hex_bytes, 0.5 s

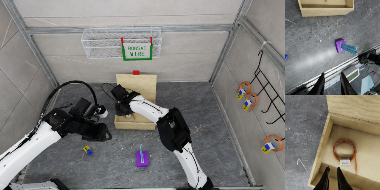R -119 785 552, -23 89 40, 95 12 28, 17. L -163 661 328, 46 88 15, 88 -43 -21, 29. Camera 885, -1 76 65, 100 1 0

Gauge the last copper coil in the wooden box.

80581480680A7FF809D4B800800800800800800AF9
